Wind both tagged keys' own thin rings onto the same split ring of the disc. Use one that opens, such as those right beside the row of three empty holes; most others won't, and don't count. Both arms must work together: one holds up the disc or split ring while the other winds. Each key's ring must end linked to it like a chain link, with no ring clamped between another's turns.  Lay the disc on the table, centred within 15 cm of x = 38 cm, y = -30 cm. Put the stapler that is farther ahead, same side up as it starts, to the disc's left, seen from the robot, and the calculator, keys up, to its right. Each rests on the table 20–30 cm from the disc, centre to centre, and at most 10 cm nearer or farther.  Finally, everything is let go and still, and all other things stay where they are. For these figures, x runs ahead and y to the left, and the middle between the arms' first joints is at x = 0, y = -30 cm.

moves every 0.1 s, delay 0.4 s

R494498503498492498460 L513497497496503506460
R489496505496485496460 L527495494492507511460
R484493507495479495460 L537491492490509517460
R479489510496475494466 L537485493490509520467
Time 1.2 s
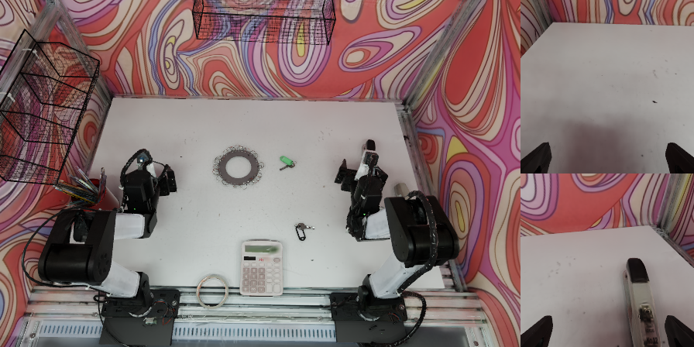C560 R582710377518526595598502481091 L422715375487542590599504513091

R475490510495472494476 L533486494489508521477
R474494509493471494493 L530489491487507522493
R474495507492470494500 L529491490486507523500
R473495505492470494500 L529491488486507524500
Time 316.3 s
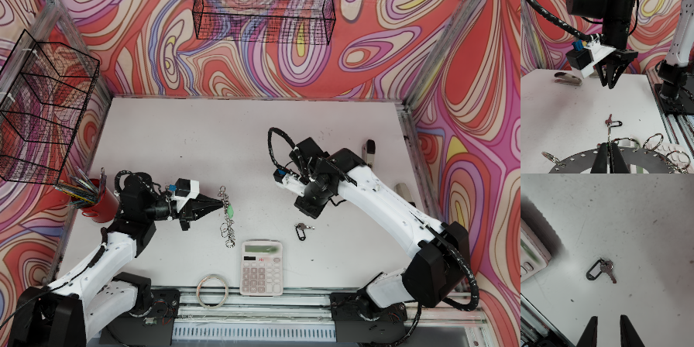C560 R535700334491599508551498586018 L481678328599507510510499401001

R498528495497481495500 L500497500
R499523495497485496500
R500520494498488497500
R500518493497490497500
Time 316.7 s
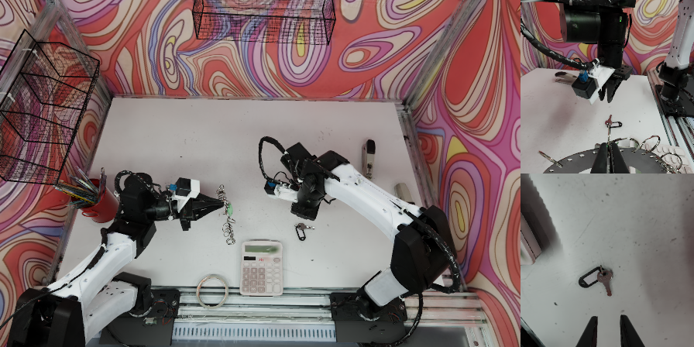C560 R533708334495600504532498595018 L482678328599507511511498401001

R501517492497492498500
R501516492497493498500
R502516491497494498500
R502515491497494497500
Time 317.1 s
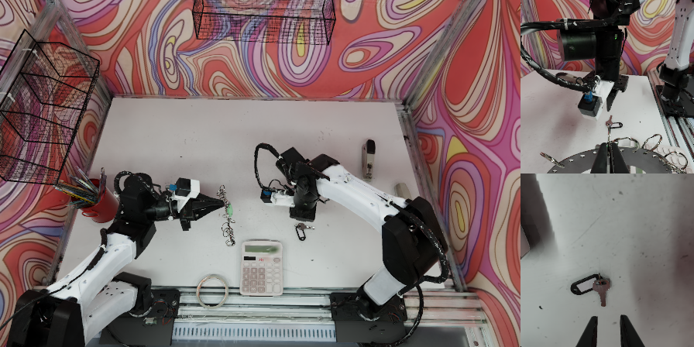C560 R533714335498600502519498598018 L482678328599507512512499401001

R501514491497494497500
R501511491497495498500
R502509491497497498500
R503507491496498498500
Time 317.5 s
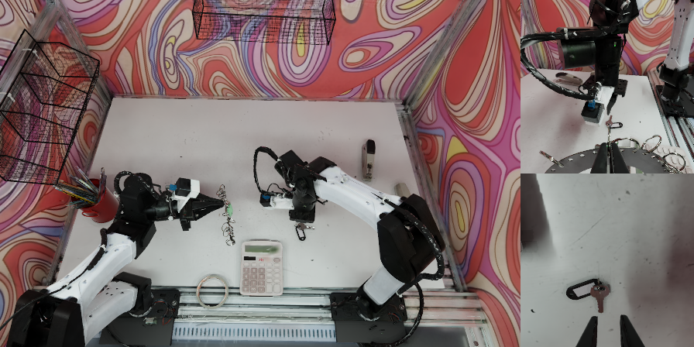C560 R533717335499600502513498599018 L482678328599507512512499401001

R503507490496498498500
R503507490496498498500
R503506490496499498500
R503506491497499499500
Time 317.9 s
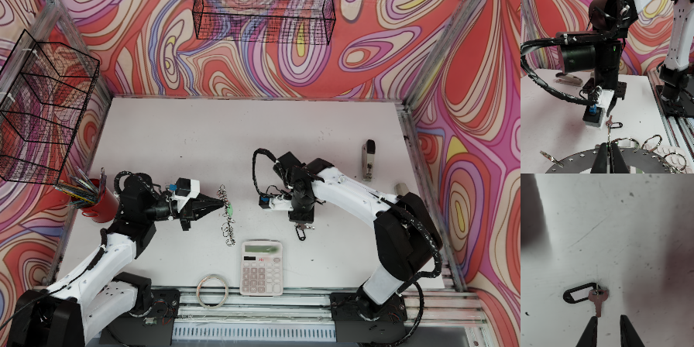C560 R532718336500600503510497599018 L482678328599507512512499401001

R502504492497499499500
R501502495
R499500497
R500499498
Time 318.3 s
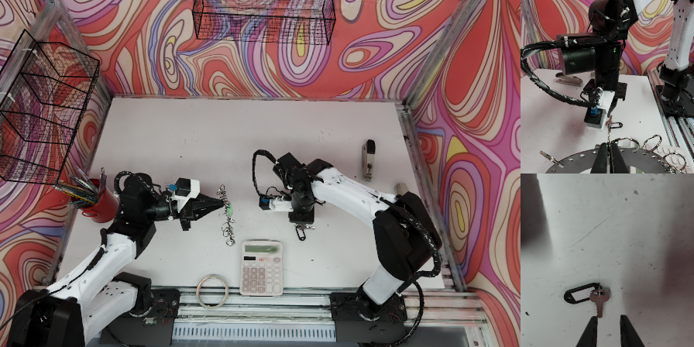C560 R532719335501600502509498600018 L482678328599507512512499401001

R500499498
hold
hold
hold
hold
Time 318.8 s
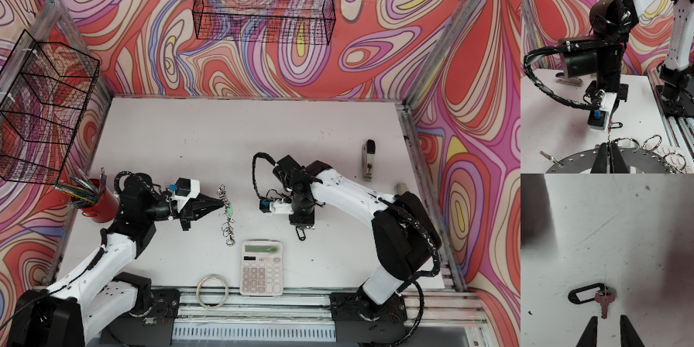C560 R533720333501600500508500600018 L482678328599507512512499401001

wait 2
R500504501
R500508500500498500500
R500512500
R500515500501497500500
R499512501
R498510503
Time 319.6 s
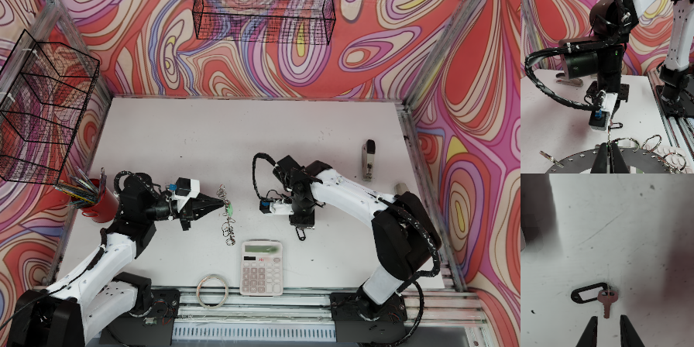C560 R533720333501600499508501600018 L482677328599507512512499401001

R497510504
R498511503
R498512502
R498511503
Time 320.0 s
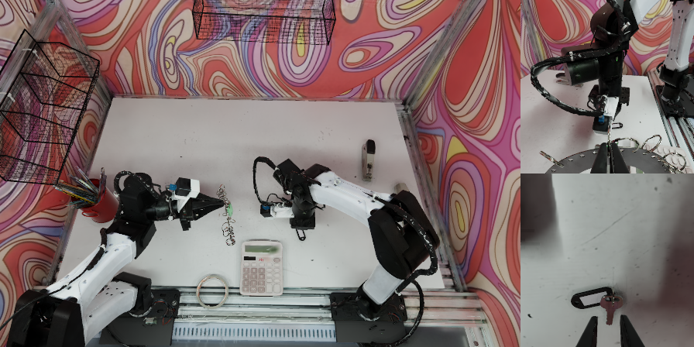C560 R534724332502600498506502600018 L482677328599507512512499401001

R498511503
R498508503
R498506502
R498503503
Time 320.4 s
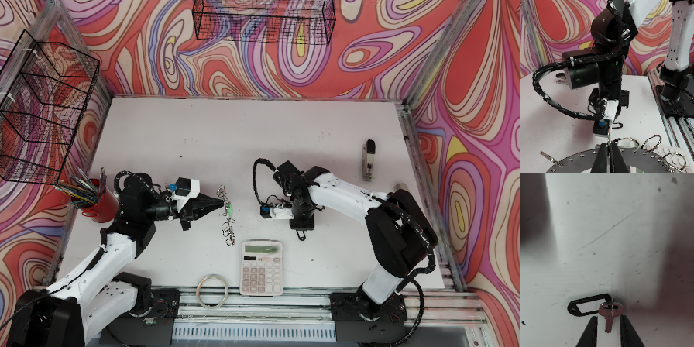C560 R534726332502600498506502600018 L482677328599507512512499401001

R499503502
R499503501
R499503501
R499503501
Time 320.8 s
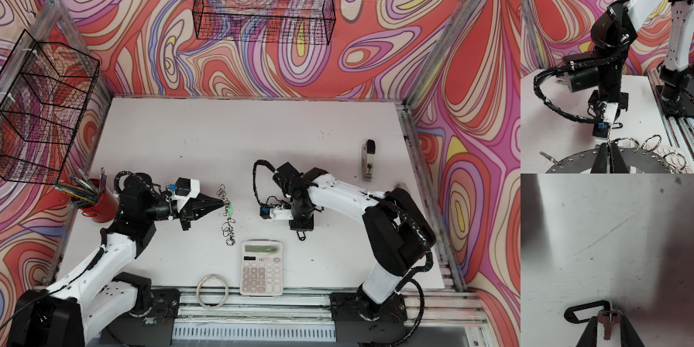C560 R533728332502600499506501600018 L482677328599507511512499401001

R500502501
hold
hold
hold
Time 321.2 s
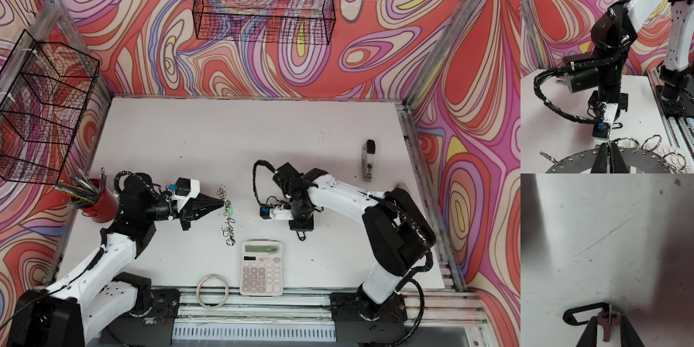C560 R533728332501600499505501600018 L482677328599507511512499401001

hold
R499498500
R497497501
R497497501
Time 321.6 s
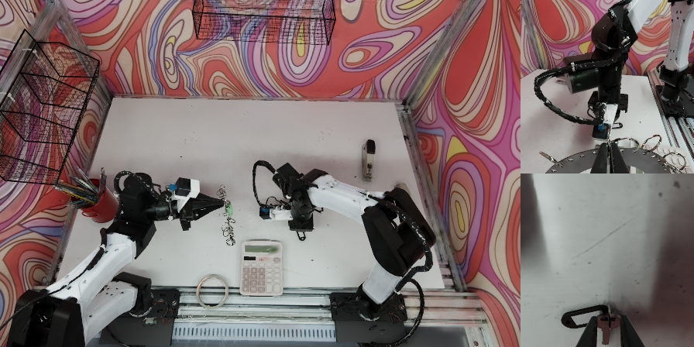C560 R533728333501600500505500600018 L482677328599507511512499401001

R498497501
R498496502
R498495502
R498495502
R499495503
R499496503
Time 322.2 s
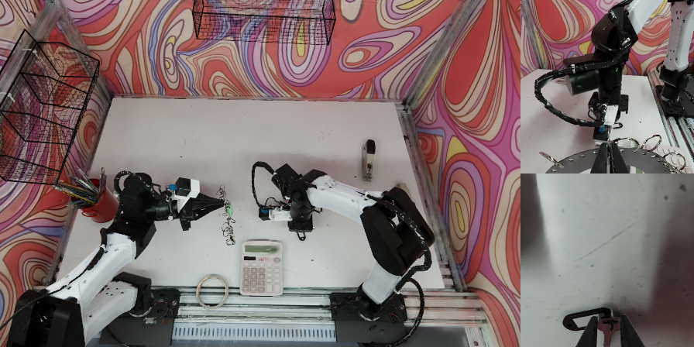C560 R532729332501600499504501600018 L482677328599507511512499401001

R499497502
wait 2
R501499500500500500495
R500499501500500500495
R500500501500500500493
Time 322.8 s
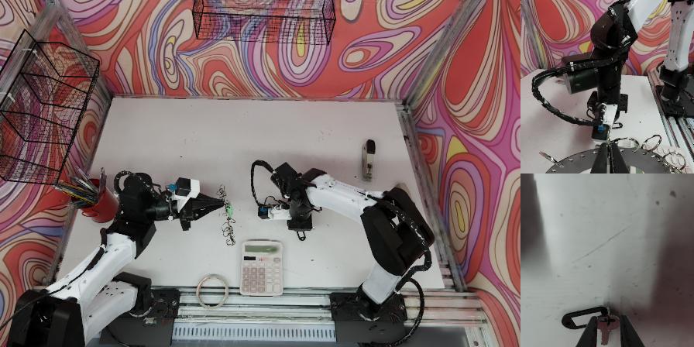C560 R532728333501600500505500600018 L482677328599507511512499401001

R500500501500500500495
R500500500500500500495
R500500500500500500495
hold
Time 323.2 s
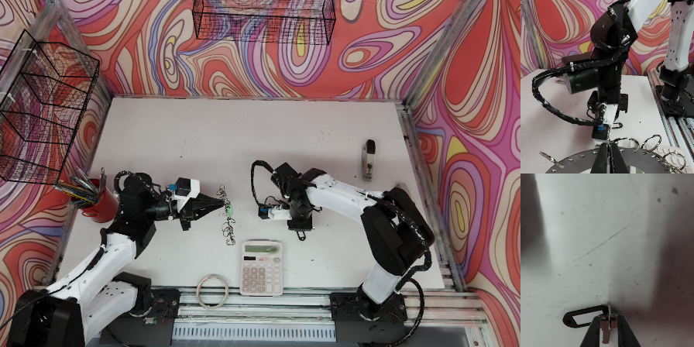C560 R532728333502600499505501600012 L482677328599507511512499401001

hold
hold
hold
R500501500500500500506
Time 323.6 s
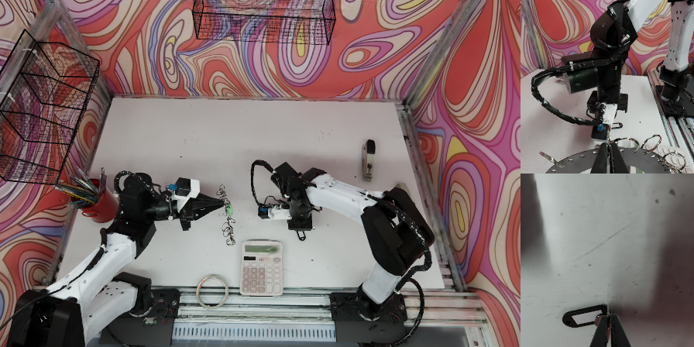C560 R532728333502600500505500600002 L482677328599507511512499401001

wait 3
R501500500500501508500
R501499500500501515500
R500499499501501522500
R499499498501500526500
R495499498502499528500
R493499498502499528500
R492499498502498528500
R491499498503498529500
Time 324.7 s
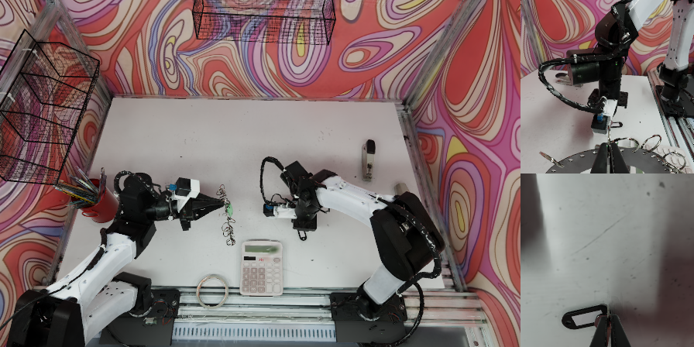C560 R534728333490599500509500600002 L482677328599507511512499401001

R491500498503498529500
R492500497503498529500
R492500497503497529500
R494501496503497528500
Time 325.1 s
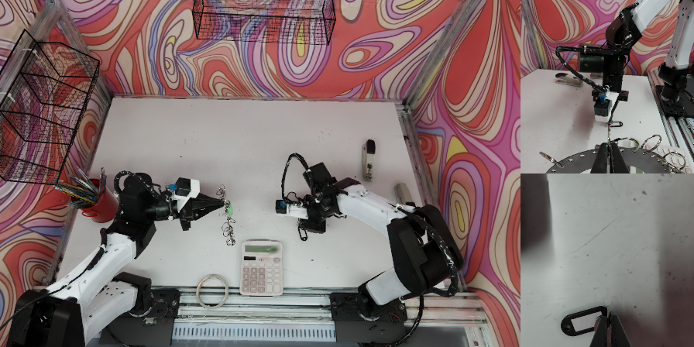C560 R535727333466594503512501599002 L482677328599507511512499401001

R494501495503497520500
R494501495503497512500
R495501496502497506514
R497501496502497504512
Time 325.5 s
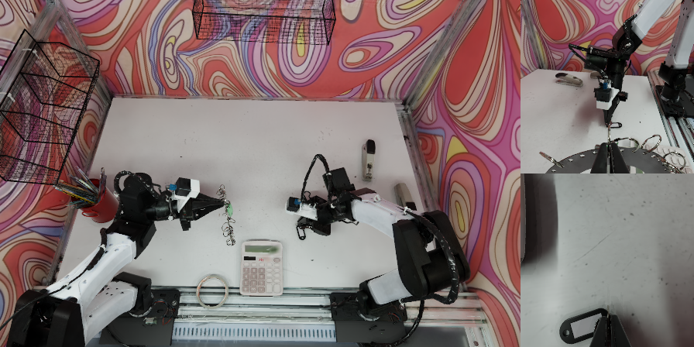C560 R534728334441581507514502599002 L482677328599507511512499401001

R497501495501498503507
R497499495501498503500
R497498497501498503500
R497496500501499503500
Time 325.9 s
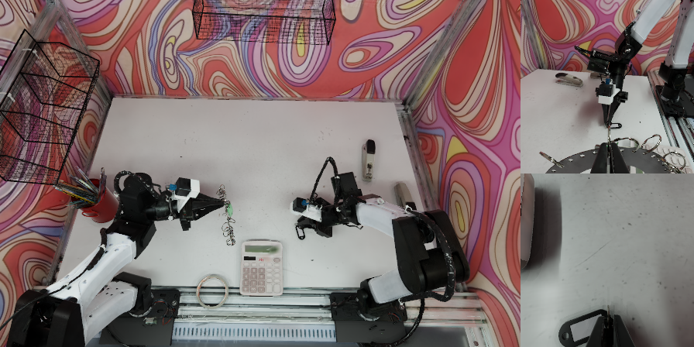C560 R534728333433574508514502599011 L482677328599507511512499401001

R498497500
R499498500
R500499500500500493500
R499499500499500485500
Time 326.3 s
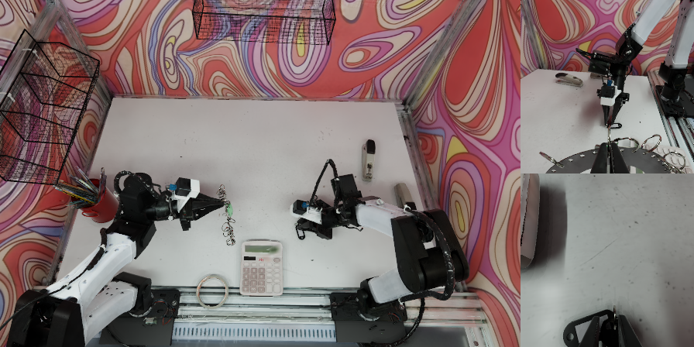C560 R533728332432573507512502599015 L482677328599507511512499401001

R500499502499500478500
R502498506499502474500
R507500506498504471500
R510502503498505470500
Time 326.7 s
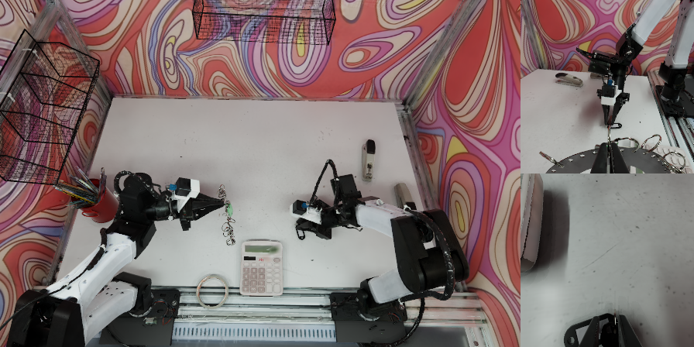C560 R532728332432573506511501599014 L482677328599507511512499401001

R512505501497506469500
R514507500496507468500
R514508501496506467500
R514506502497506467500
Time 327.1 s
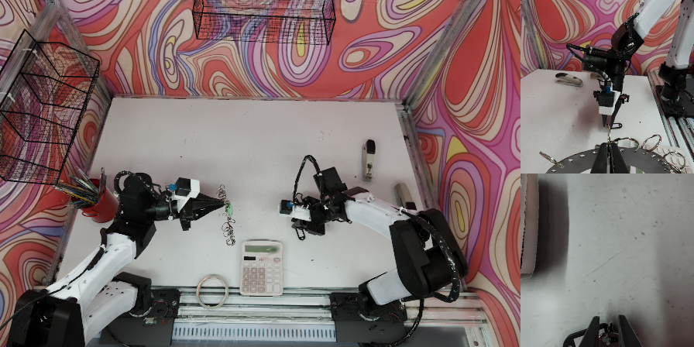C560 R529726333447585504507499600014 L482677328599507511512499401001

R515504502498506467500
R516503501499506467500
R517502500499505475500
R517501500500505482500
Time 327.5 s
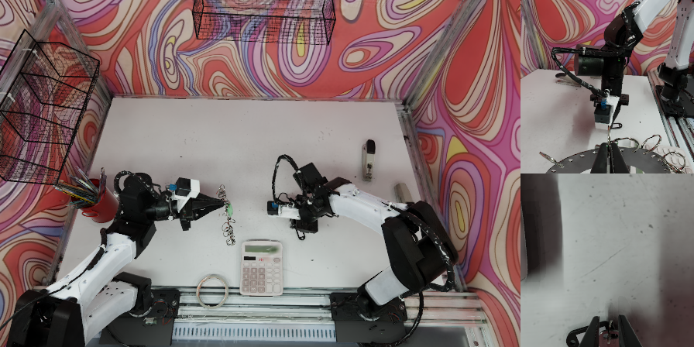C560 R528727333470595501507501600014 L482677328599507511512499401001

R517500500500504488500
R513499502501503491500
R509499503501502493500
R508499504501502494500
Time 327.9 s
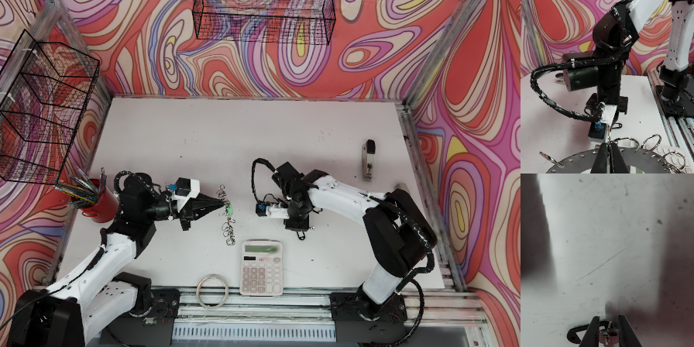C560 R528728333492600499509502600014 L482677328599507511512499401001

R506499503501502495500
R504499502500501497500
R503500501
hold
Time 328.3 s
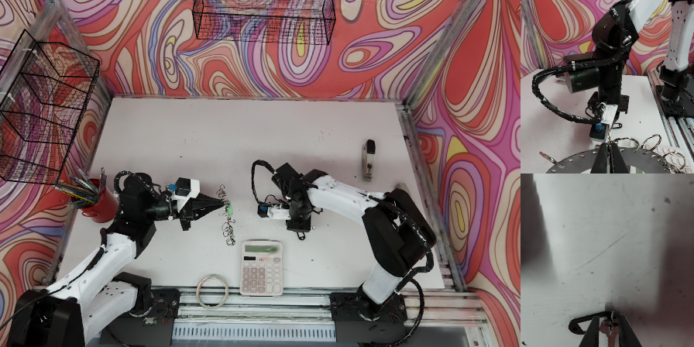C560 R531728332498600499511501599014 L482677328599507511512499401001

hold
hold
hold
R499500500500500500495
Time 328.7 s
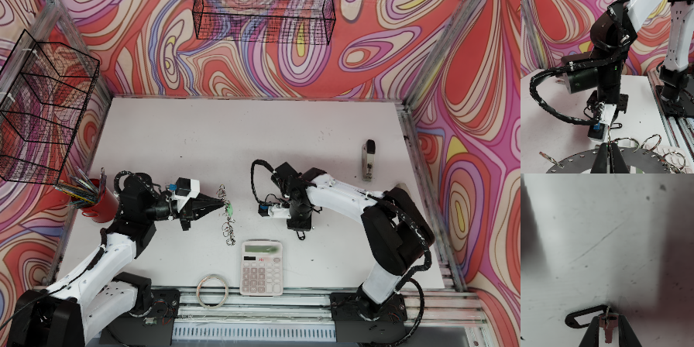C560 R532728333501600499512501599014 L482677328599507511512499401001

R499500500500500500495
R499500500500500500495
R499500500500500500495
R499500500500500500495
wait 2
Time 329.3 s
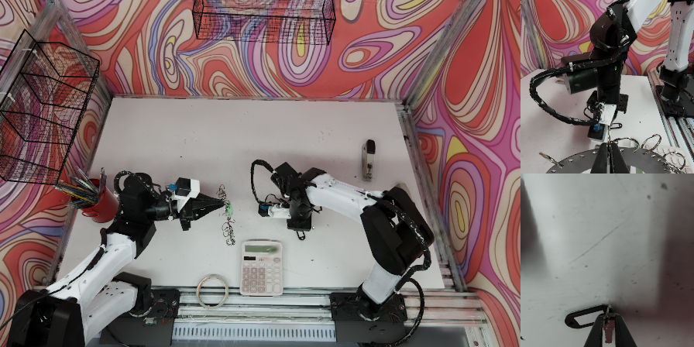C560 R532728333502600499512501599006 L482677328599507511512499401001

hold
hold
R500500500500500500506
hold
hold
hold
R500500500500500500514
R500500500500500500508
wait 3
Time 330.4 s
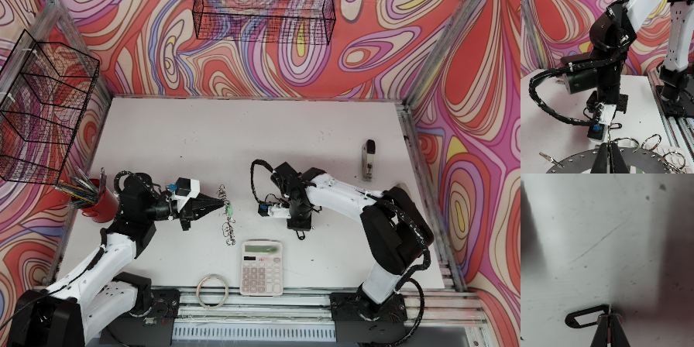C560 R532728333502600499512501599004 L482677328599507511512499401001

hold
hold
hold
hold
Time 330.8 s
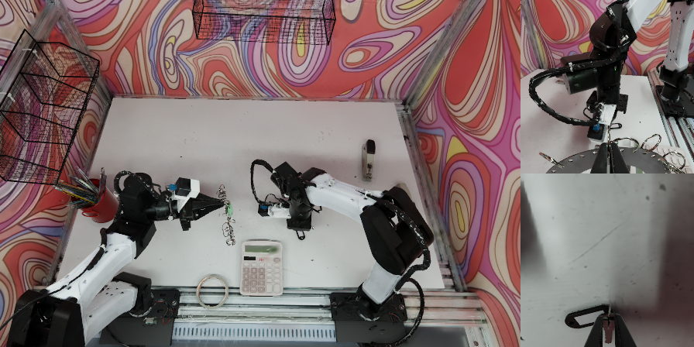C560 R532728333502600499512501599009 L482677328599507511512499401001

hold
R500501500
hold
hold
hold
hold
R500501500500500501495
R500501500500500500495
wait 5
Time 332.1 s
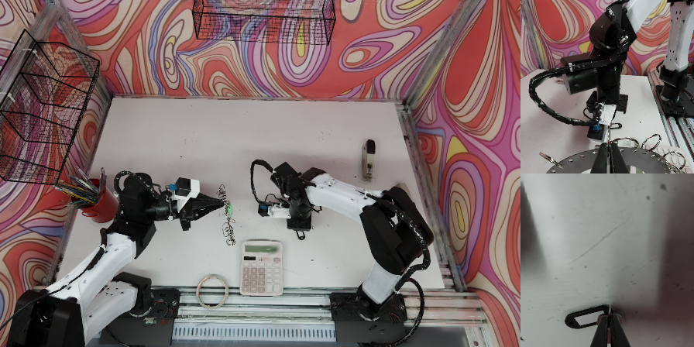C560 R532728333502600499512501599002 L482677328599507511512499401001

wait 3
R500490500501502502500 L501500500498500500499
R500479500502504503500 L502500500495500500499
R500469499503506504500 L503500500492499500499
R500459499504507505500 L503500501491499500499
R499454500504508506500 L504499501490499500499
R500454499503508506500 L503499503489498500499
R501458497502509506500 L503500503489498501499
R502460495502511506500 L503501503489498501499
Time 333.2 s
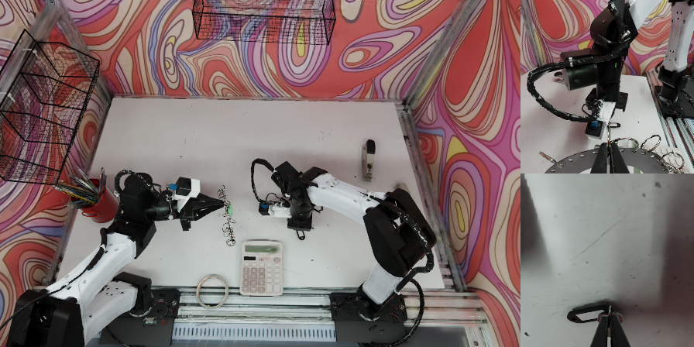C560 R532724333500600501516499599002 L482678327599507510511495401001

R502462495504514508500 L503501503488498501499
R502463496505517510500 L503502503488498501499
R501465496507520513500 L504502503487497501499
R501466497508522514500 L506502504487497501499
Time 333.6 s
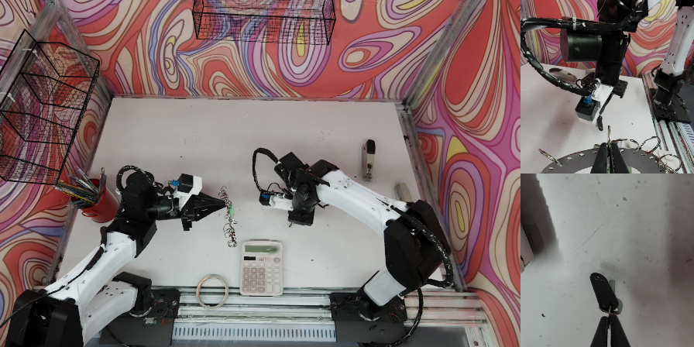C560 R531714334496600505522496597002 L483677327599508510511489401001

R501469497508523515500 L509502504485497501499
R500473497508524514500 L510501505484497501499
R499475498508524515500 L513501506481497501499
R499474501509525515500 L514501507480497501499
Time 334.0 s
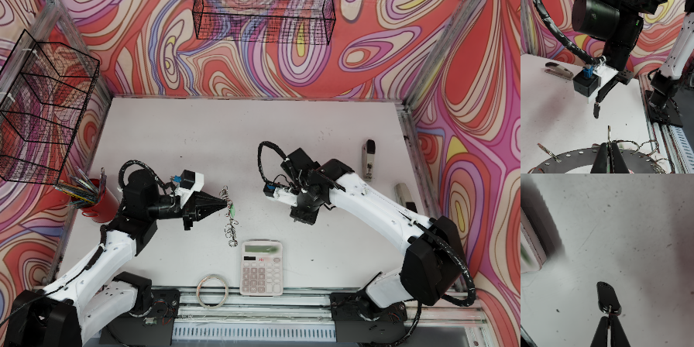C560 R531703333488598514540492591002 L484677327599510509511479403001

R498473502510525515500 L515502507479496501499
R498472503511525515500 L515502507479496501499
R497474503511525515500 L516501507479496502499
R497475504512525515500 L516501508480496502499
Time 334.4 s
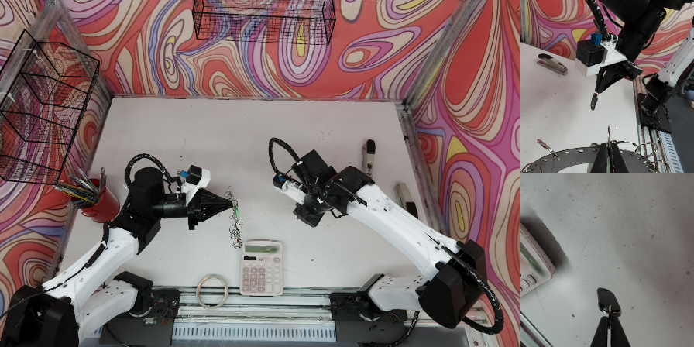C560 R532696331480595524561492579002 L488676327599512507511465407001

R495477505512526515500 L516500508480495502499
R494477506513527516500 L516502507480495501499
R494478508513527516500 L516502507479495501499
R494477509513528517500 L516501507479496501499
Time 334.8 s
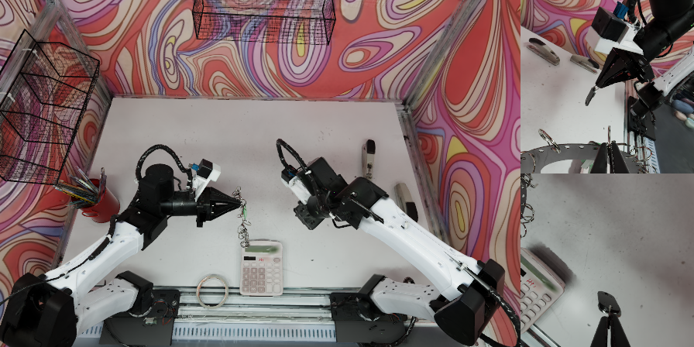C560 R531690330476591535575494566002 L493676327599515505512451413001

R494476509514529517500 L516499508480496501499
R494476509514529518500 L517498508481496501499
R495476509514529518500 L517500507481496501499
R497475510515530518500 L517501507480496502499
